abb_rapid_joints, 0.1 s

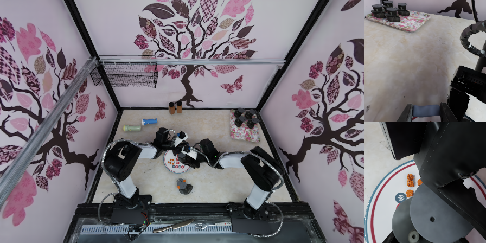R joints 42 102 42 18 -31 -23, 247 35 63, 13 81 -58, 99 -17 -2, 55. L joints -26 97 38 30 46 18, 309 33 114, 26 -89 -36, -95 -29 5, 29. Camera -145 37 903, 63 4 -78, 7 -100 1
T_ROB_R: MoveAbsJ [42.0,102.4,42.0,18.4,-30.7,-23.1], vmax, fine, tool0;
T_ROB_R: g_MoveTo 55.1;
T_ROB_L: MoveAbsJ [-26.1,97.5,37.6,29.7,45.5,18.3], vmax, fine, tool0;
T_ROB_L: g_MoveTo 29.4;

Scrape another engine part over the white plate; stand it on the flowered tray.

T_ROB_R: MoveAbsJ [41.7,102.2,42.6,17.8,-30.2,-23.1], vmax, fine, tool0;
T_ROB_R: g_MoveTo 14.3;
T_ROB_L: MoveAbsJ [-26.8,98.7,37.6,31.9,44.9,17.8], vmax, fine, tool0;
T_ROB_L: g_MoveTo 0.0;
